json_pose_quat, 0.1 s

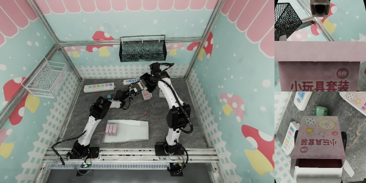R 421 -147 247, 43 45 -78, -59 -52 -62, 92. L 468 -120 181, 35 -86 36, -60 -51 -62, 65. Camera -152 -93 922, 60 0 -80, -3 -100 -2
{"right": {"position": [0.421, -0.147, 0.247], "rotation": [0.308, -0.864, 0.381, -0.111], "gripper": 0.092}, "left": {"position": [0.468, -0.120, 0.181], "rotation": [0.189, 0.326, -0.460, 0.804], "gripper": 0.065}}

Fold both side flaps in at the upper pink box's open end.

{"right": {"position": [0.430, -0.145, 0.233], "rotation": [0.303, -0.866, 0.384, -0.104], "gripper": 0.093}, "left": {"gripper": 0.061}}
